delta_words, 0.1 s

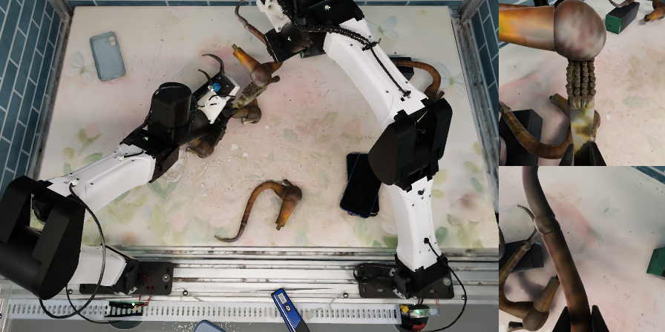R 46 682 529, -35 84 40, 82 7 57, 17. L -52 715 389, 63 50 59, 65 7 -76, 14. Camera 843, -1 94 34, 100 1 0

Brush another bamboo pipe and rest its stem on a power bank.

R left 26 up 46 away 11 tipaway 7 ccw 10 tipleft 15 close 17 L right 17 down 10 near 26 tipnear 18 cw 2 tipright 16 close 14
